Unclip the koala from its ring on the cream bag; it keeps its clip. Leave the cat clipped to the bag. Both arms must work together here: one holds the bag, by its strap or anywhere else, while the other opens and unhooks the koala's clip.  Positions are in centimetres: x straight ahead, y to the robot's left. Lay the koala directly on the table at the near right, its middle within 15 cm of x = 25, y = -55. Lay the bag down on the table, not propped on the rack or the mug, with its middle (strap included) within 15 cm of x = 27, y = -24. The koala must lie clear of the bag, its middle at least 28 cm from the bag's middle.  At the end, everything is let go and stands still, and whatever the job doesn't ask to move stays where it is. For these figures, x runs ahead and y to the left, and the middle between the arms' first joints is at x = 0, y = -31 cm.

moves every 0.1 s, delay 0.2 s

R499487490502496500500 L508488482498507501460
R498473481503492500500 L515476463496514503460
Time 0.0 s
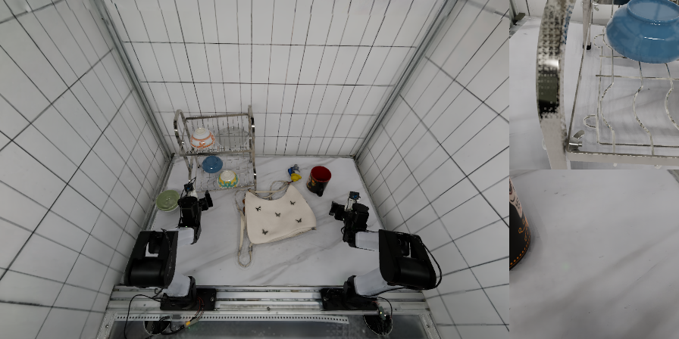C551 R604712370516547587598501482093 L429702375484537591597492521092

R496461473505488500500 L523465450495519504465
R492457472506485500500 L527465448494523505485
R483468470503482501500 L532486455489524506492
R477479469500480502500 L536505460483525507500
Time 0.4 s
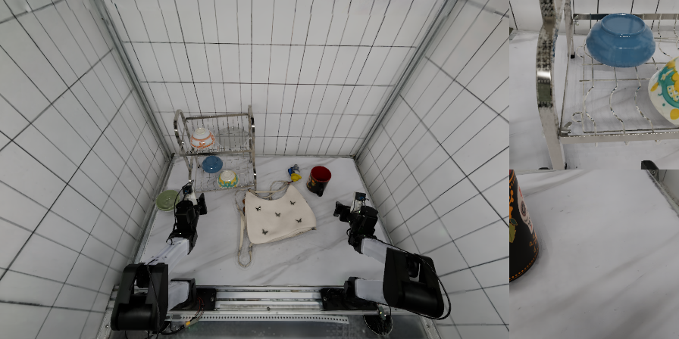C551 R605701365512541591599502486093 L433690365494534594599493509043

R478494477497484502500 L528515474484519506500
R473496478498483502500 L532509484487520506500
R468495477499481502500 L538501491491522506500
R475494480500485502500 L532495495495518504500
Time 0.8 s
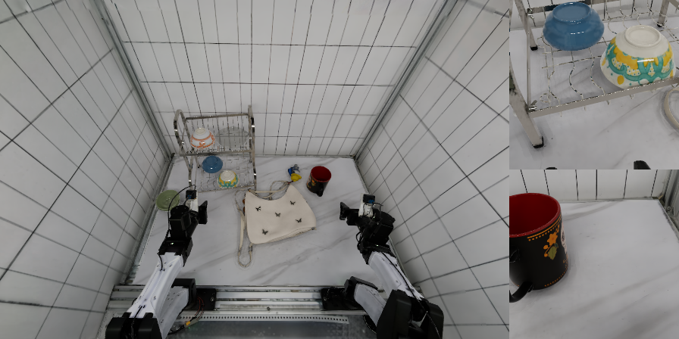C551 R601690357499534594600501501093 L441688354510543590599498490039

R471489481502483501500 L533493498496519504500
R467490480502482502500 L535495499496519505500
R471493482502484501500 L532494500497517504500
R468489481503483501500 L535492500498519504500
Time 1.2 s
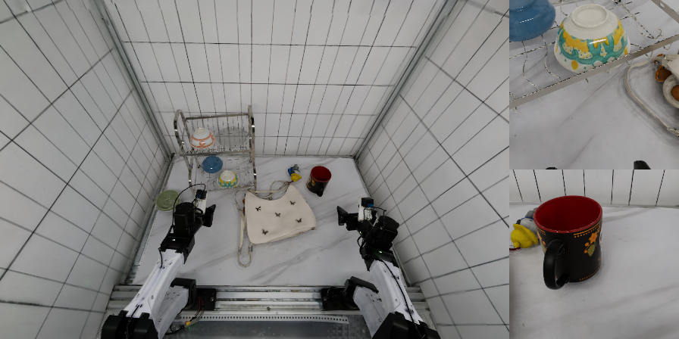C551 R593685352485531594599502515093 L450689352524551582596500472039

R465490480503481502500 L536492500497520504500
R470492482502484502500 L531491501498517504500
R467488481503483501500 L534491500498519504500
R463486479504481501500 L536492499498520504500
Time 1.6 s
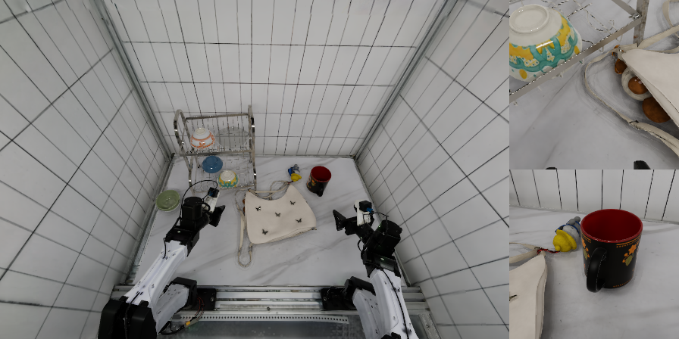C551 R585680346471526592596501530093 L461689352537557574589501455039

R468489482503483501500 L532493499498518503500
R479492488502488501500 L535493499497520503500
R488496494500493501500 L539493498497522504500
R492497497500496500500 L547493502496525504500
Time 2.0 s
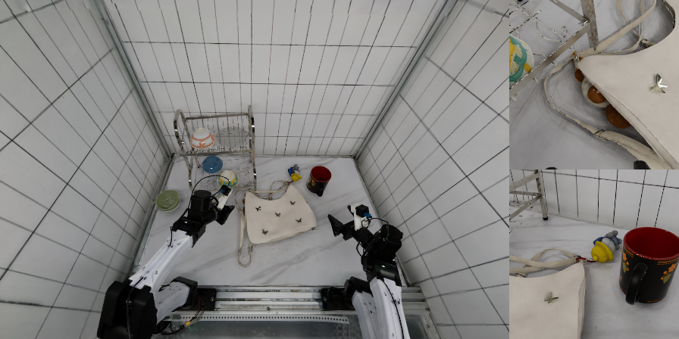C551 R576676341458521588590499543093 L470689353547561564580502440039

R494496498501497500500 L549493503495526504500
R495495498501497500500 L534495502497519503500
R496495498 L531495505497519503500
R497495498 L530496506497518503500
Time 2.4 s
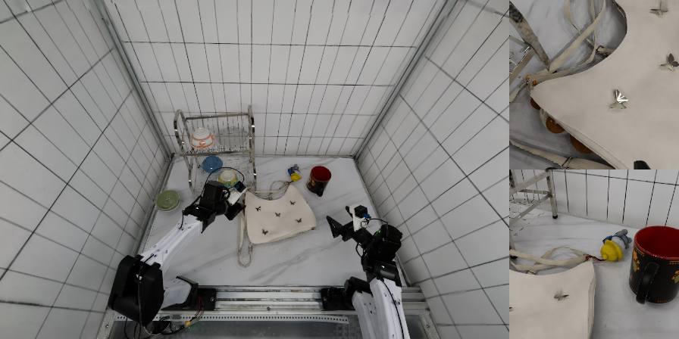C551 R575676340455521587589500546093 L484688355556566549564502424039

R498495499 L533495510496519502500
R498495500 L530496507497517502500
R499496500 L523496504497515501500
R500498500 L519496502497513501500
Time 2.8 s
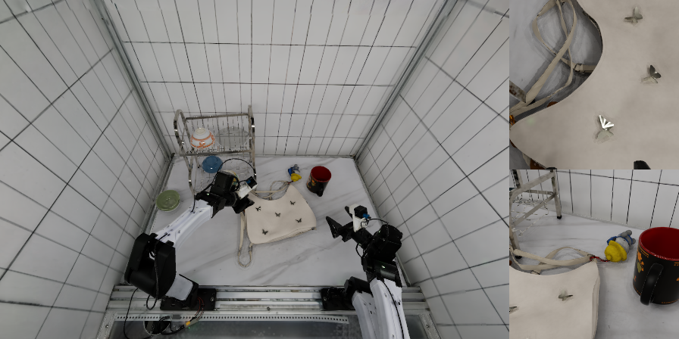C551 R574676339454521586588500547093 L493688359561570537552501414039

L516496501497511501500
L514497500498509500500
L513498498498508500500
L512498499498508500500
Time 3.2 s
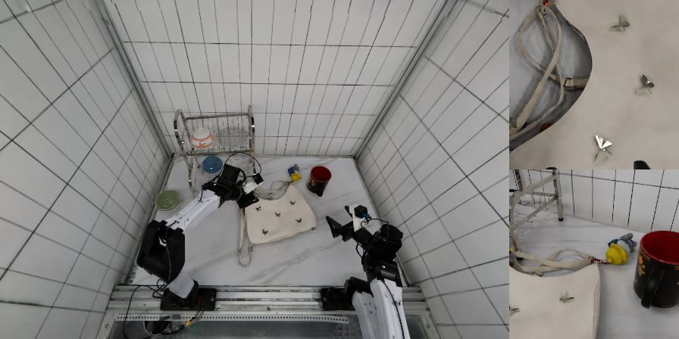C551 R574675339453521586588500548093 L498688362563572530543500410039

L512496500498508500500
L512496501498507500500
L510496499498506499500
L508497497499505499500
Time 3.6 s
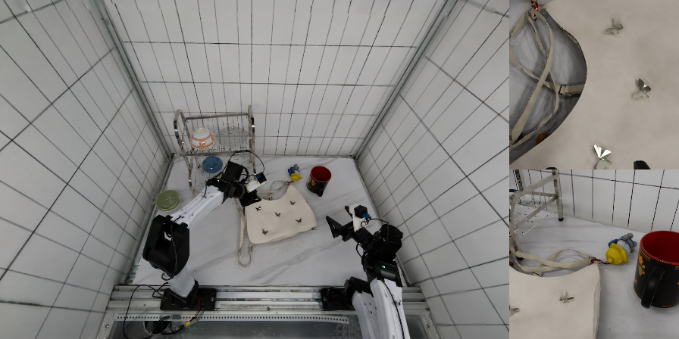C551 R574675339453521586588500548093 L500688364563573526539499408039

L505497495499504499500
L505496496499504499500
L505496496499503499500
L505496497499503499500
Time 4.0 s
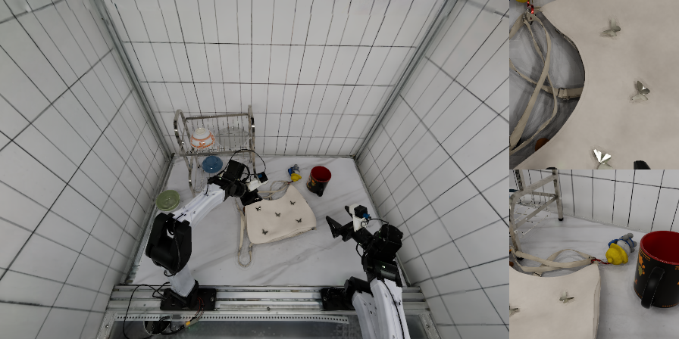C551 R574675339453521586588500548093 L501688364563574524537499407039

L504497498
L503498498
hold
hold
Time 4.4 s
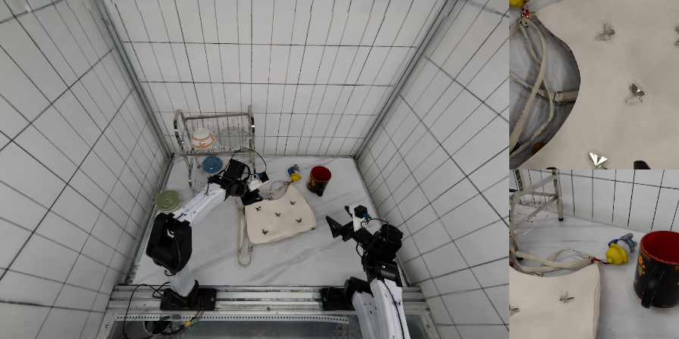C551 R574675339453521586588500548093 L502687363564573522535498406039

hold
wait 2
L507508510502500500500
L515517520503499501500
L522524528504499501500
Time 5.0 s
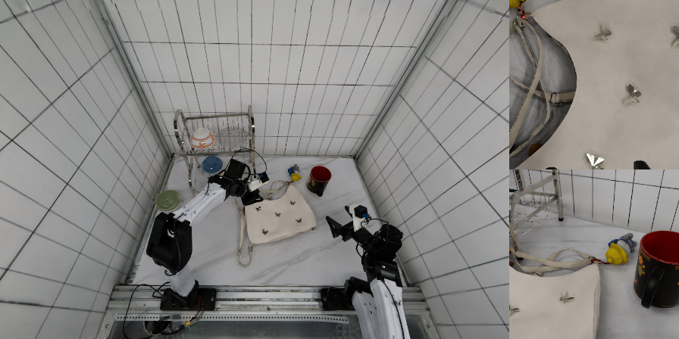C551 R574675339453521586588500548093 L503688363565573521534497406039

L524525533506498502500
L522522536508497502500
L521518539509495502500
L521518539509495502500
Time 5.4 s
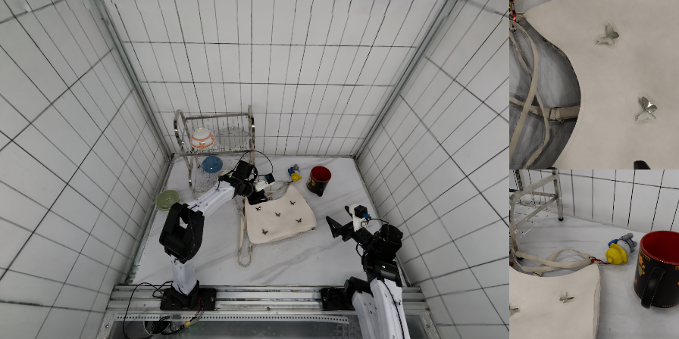C551 R574675339453521586588500548093 L510697368564574519531498405039

L521520539508495502500
L520521537507495502500
L520523534506495502500
L518522531506495502500
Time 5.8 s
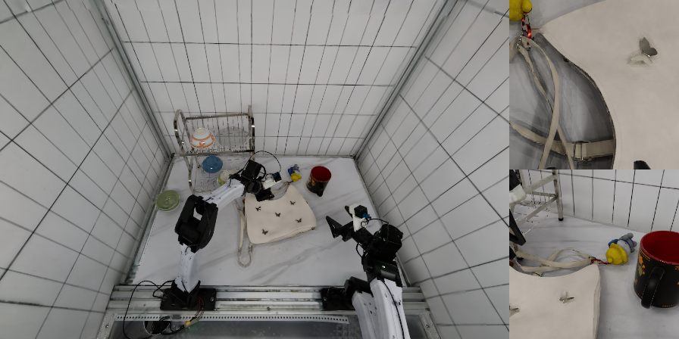C551 R574675339453521586588500548093 L518704378563574523531503405039

L514516525505495501500
L511515520505495501500
L508512517504495500500
L508512516504495500500
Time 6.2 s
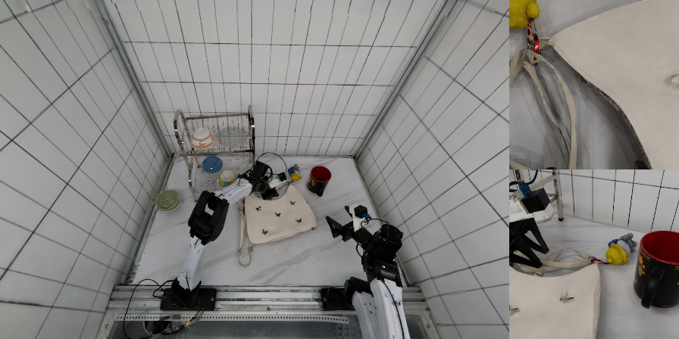C551 R574675339453521586588500548093 L524712385561575526532506405039

L505509513503495500500
L504508512503496500500
L504506512503496500500
L504506512503496500500
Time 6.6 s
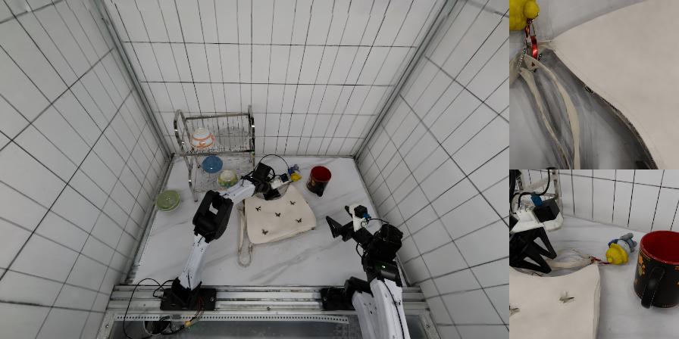C551 R574675339453521586588500548093 L527716387561574527532507406039

L504507511502496500500
L504508510502496501500
L504508510502496501500
L502506509502496501500
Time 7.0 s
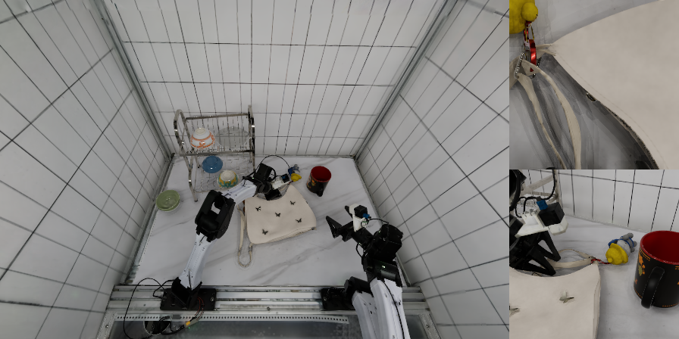C551 R574675339453521586588500548093 L529718388561574527532508406039

L500504508502496500500
L499503508502496500500
L499503507502496500500
L498504507502496501500
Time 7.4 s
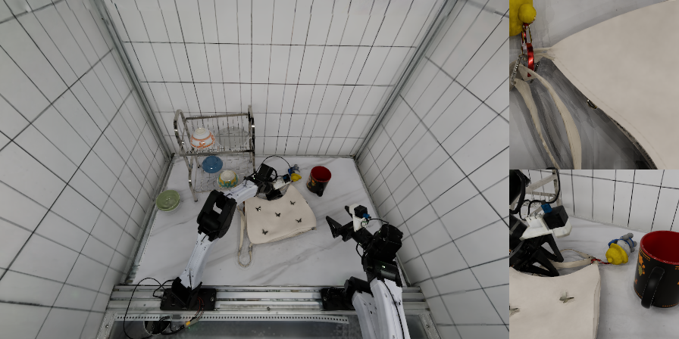C551 R574675339453521586588500548093 L530719389561574528532508406039

L498504506501496501500
L498504505501497501500
L498503503
L499501502
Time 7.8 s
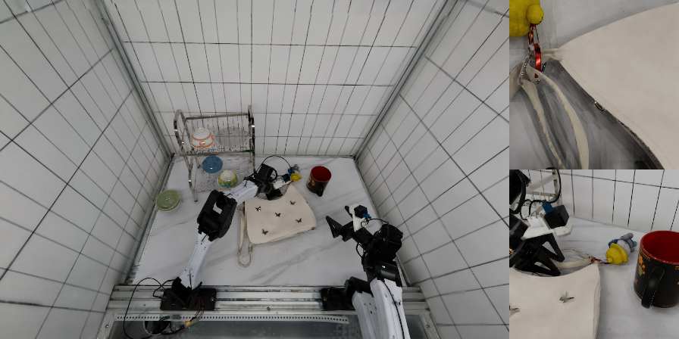C551 R574675339453521586588500548093 L530720390561574529534509406039

hold
hold
hold
hold
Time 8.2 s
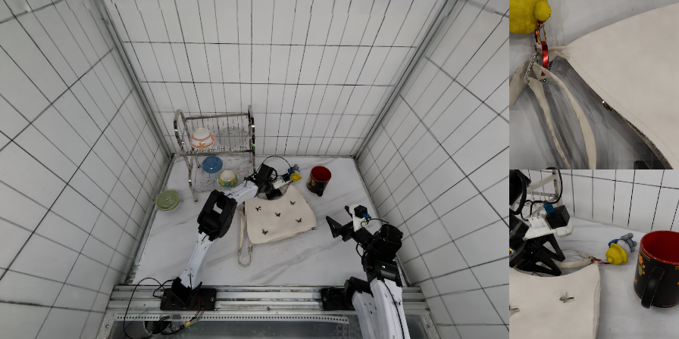C551 R574675339453521586588500548093 L529720391560574531536510407039

L500500499499500500461
L500499499499500500461
L500498499499500500483
L500499499500500501495
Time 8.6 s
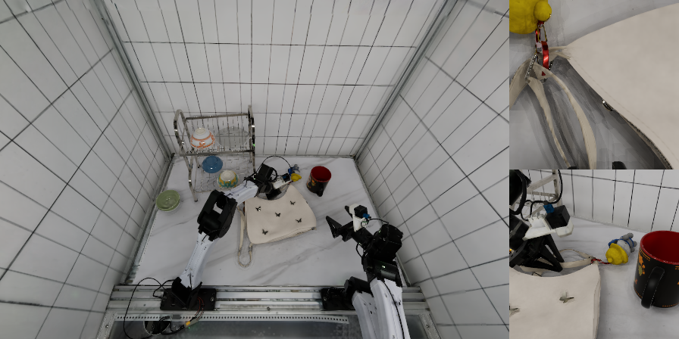C551 R574675339453521586588500548093 L529720390560574531536510407011

hold
hold
hold
hold
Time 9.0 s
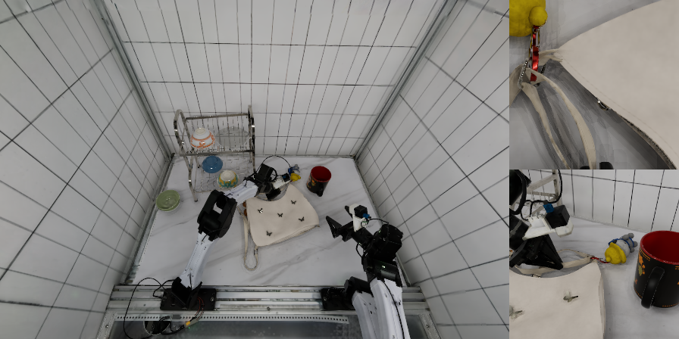C551 R574675339453521586588500548093 L529720390560574531536509407004

hold
hold
hold
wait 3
R514500504 L499492491494497498497
